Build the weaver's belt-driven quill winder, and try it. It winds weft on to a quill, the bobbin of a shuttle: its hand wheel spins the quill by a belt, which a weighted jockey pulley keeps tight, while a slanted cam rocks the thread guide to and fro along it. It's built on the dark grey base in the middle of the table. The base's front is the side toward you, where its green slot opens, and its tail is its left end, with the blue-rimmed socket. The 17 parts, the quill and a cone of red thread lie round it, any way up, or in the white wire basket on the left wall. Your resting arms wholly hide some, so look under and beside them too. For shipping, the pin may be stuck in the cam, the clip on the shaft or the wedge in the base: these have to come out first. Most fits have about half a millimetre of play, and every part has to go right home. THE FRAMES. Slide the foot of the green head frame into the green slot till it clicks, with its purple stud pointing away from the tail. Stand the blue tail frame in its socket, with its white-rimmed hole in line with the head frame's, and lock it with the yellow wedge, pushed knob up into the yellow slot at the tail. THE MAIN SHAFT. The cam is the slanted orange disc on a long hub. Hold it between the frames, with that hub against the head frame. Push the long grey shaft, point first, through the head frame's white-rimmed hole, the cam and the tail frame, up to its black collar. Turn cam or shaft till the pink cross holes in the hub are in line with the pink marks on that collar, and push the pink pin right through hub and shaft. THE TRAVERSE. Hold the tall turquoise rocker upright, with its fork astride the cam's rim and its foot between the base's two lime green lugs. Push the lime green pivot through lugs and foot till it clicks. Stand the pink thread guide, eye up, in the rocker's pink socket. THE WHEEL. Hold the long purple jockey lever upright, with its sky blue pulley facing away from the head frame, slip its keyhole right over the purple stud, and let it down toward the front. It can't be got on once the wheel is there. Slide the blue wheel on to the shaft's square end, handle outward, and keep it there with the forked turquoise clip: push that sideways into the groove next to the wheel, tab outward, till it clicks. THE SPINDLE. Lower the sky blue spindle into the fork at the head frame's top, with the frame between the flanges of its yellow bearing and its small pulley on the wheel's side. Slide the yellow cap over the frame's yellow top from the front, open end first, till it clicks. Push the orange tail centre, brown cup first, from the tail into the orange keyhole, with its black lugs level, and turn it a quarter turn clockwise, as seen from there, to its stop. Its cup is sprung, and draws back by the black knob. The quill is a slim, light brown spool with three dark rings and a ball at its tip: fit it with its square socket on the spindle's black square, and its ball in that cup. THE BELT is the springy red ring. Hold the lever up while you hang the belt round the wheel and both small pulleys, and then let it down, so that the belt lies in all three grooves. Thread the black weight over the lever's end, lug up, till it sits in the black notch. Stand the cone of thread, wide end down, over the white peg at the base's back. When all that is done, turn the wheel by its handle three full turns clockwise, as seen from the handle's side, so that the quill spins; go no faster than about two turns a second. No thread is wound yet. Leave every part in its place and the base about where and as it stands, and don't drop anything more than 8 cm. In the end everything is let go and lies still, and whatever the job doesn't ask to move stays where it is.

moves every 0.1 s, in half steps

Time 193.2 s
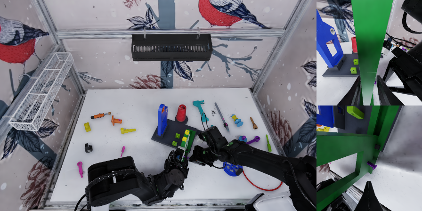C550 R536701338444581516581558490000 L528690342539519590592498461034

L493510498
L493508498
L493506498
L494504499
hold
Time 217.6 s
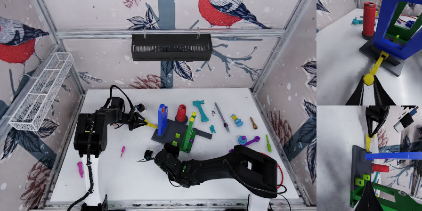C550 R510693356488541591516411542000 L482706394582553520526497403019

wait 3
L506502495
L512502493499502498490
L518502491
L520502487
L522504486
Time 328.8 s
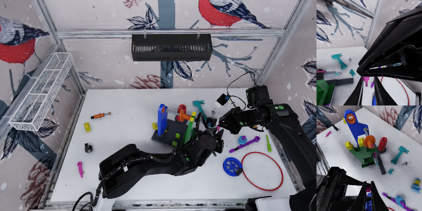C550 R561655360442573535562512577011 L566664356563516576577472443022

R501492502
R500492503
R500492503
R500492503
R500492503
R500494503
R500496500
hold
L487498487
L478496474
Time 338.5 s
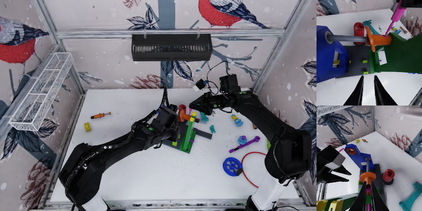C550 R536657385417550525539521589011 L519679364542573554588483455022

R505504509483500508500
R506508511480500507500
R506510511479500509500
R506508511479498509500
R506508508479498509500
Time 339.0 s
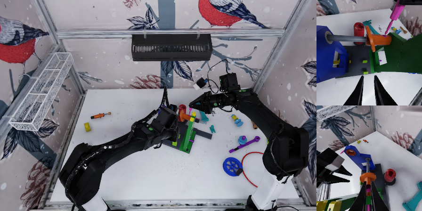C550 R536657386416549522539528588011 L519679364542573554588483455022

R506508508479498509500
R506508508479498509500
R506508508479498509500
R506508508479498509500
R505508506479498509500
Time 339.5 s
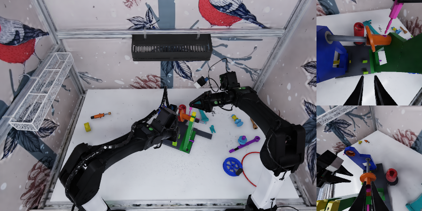C550 R537658388414548518538535586011 L519679364542573554588483455022

R505508506479498509500
R506508508479500509500
R508510507479500509500
R508510507479500509500
R506508508479498509500
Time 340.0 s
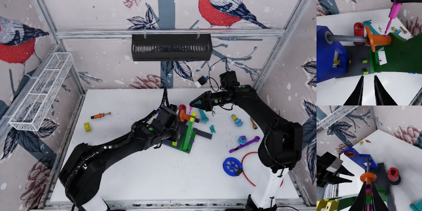C550 R537658388413547515537542583011 L519679364542573554588483455022

R506508508480498510500
R506508508480498510500
R506510505479498509500
R506508505483498508500
R505506504485500507500
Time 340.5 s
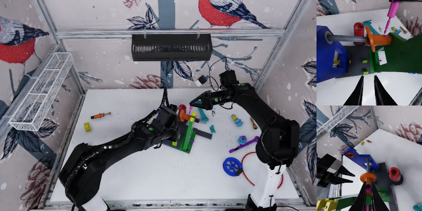C550 R537659389412545512535547581011 L519679364542573554588483455022

R506506501486500505500
R504506502489500506500
R505506504489500506500
R505506504491500505500
R502506503494500502500
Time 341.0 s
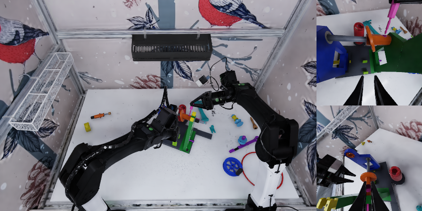C550 R538660390411544510534552578011 L519679364542573554588483455022

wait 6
R496502498
R494506495499498498500
R494508495
R494512492
R494512492
R495512494
R495512494
R495512494
R494512492
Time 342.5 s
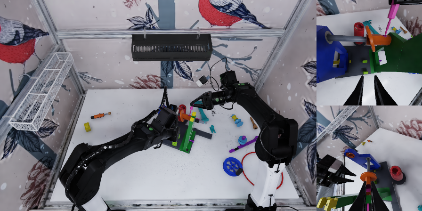C550 R538660389411544510534553578011 L519679364542573554588483455022

R494512492
R494508495
R495502496
hold
hold
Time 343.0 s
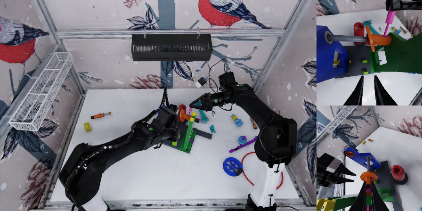C550 R537661389411544508534554577011 L519679364542573554588483455022

hold
hold
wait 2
R502500499503500498500
R500500497
R499500496505500496500
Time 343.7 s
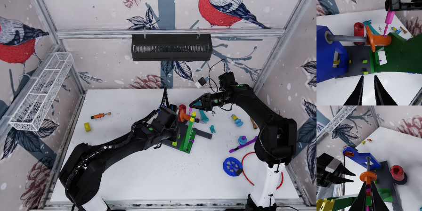C550 R537662389411544509534553578011 L519679364542573554588483455022

R500500493506500498500
R500500493508500497500
R500500493506500498500
R498502491505500496500
R498504491505498496500
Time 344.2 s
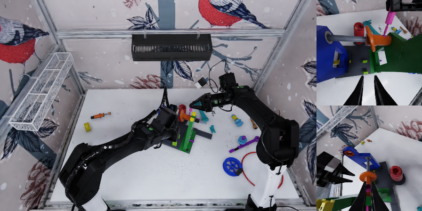C550 R537661388411545511535549580011 L519679364542573554588483455022

R498504491
R497506490505498496500
R497506490
R497508490505500496500
R497508490505500496500
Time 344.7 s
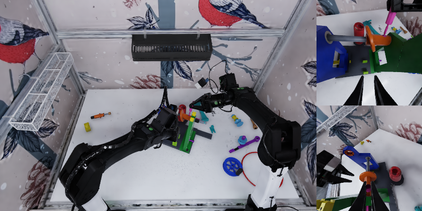C550 R537661388412545514535545582011 L519679364542573554588483455022

R496510488
R497510490
R495510491
R497510492
R497510492
R497510492
R498510491
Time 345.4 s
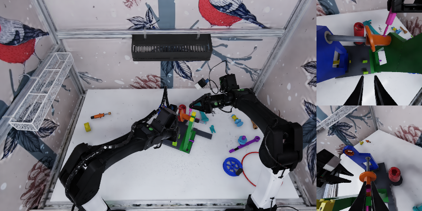C550 R537661388412545515536542583011 L519679364542573554588483455022

R498510491
R500508493
hold
hold
hold
R502502499500498500500
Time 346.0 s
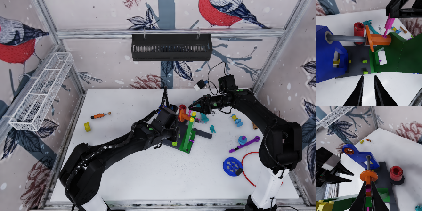C550 R536662387412546514536543583011 L519679364542573554588483455022

R500504497502498499500
R499506496503500498500
R499510496
R500512493503500498500
R498512494506500498500
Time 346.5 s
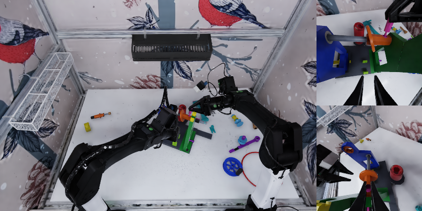C550 R536664386413547514536543583011 L519679364542573554588483455022

R498506494508500497500
R498502497510500497500
R498502497509502498500
R499504496509502498500
R498504497508502497500
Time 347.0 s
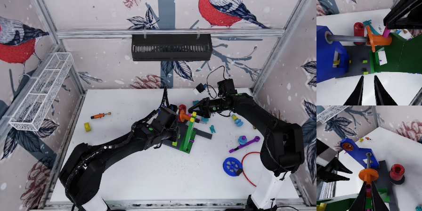C550 R536666385413547515536540585011 L519679364542573554588483455022

R498502497508502497500
R498506497508502497500
R496508495508500497500
R498508497
R498508497
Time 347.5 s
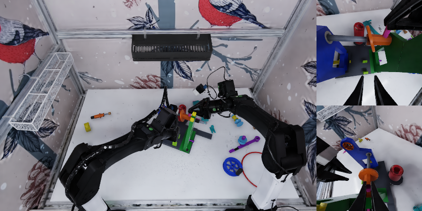C550 R536666384413547517536536586011 L519679364542573554588483455022

R498508497
R498508497
R498508497
R498508497
R499508498
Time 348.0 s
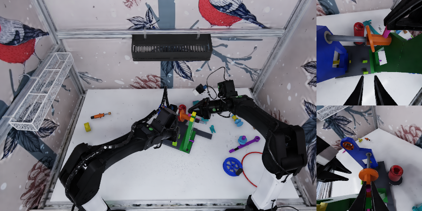C550 R536666384414547518537534586011 L519679364542573554588483455022

R500508497
R500508497
R500508497
R500508497
R500508497
R499506498
R500506500
R500506500
R500506500
R500506500
R500506500
R500506500
R500506500
R500506500
R500504500
R500504500
R500504497505500496500
R499502496512500493500
R497500492523500490500
R497498490529500488500
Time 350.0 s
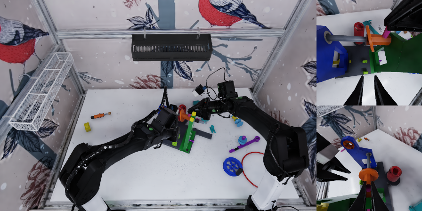C550 R535665384415548521537527589011 L519679364542573554588483455022

R498498491529500488500
R498498494527500489500
R499498496518500494500
R500498497510500497500
hold
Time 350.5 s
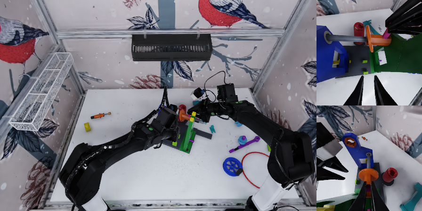C550 R535665383418550527538513591011 L519679364542573554588483455022

hold
R502498499500500500520
R502498499500500500520
R501492504504500502512
R499490498
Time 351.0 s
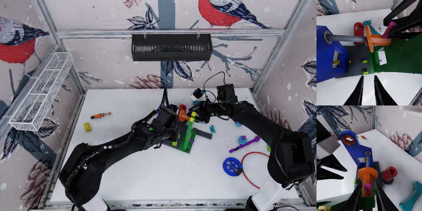C550 R535666383419551528539512591029 L519679364542573554588483455022

R499490498
R499492498
R498492497
R498492497
R498492497
R498492497
R498492497
R498492497
R499494498
R499494498
R500494500
R500496500
